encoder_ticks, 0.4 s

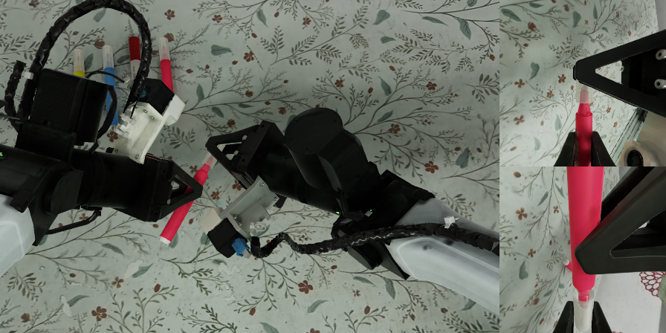R joints 34 100 46 21 -17 -97, 353 -6 109, 52 70 -49, 32 37 87, 14. L joints -25 104 72 -38 39 -5, 308 42 116, -3 -68 -73, -46 -64 62, 14. Camera 154 -6 750, 26 -5 -97, -17 -99 0
2433,3186,2577,2287,1857,945,14,1765,3235,2868,1611,2491,1992,14

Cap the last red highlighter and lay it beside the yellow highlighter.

2470,3172,2563,2278,1818,953,0,1765,3232,2879,1683,2490,1994,0
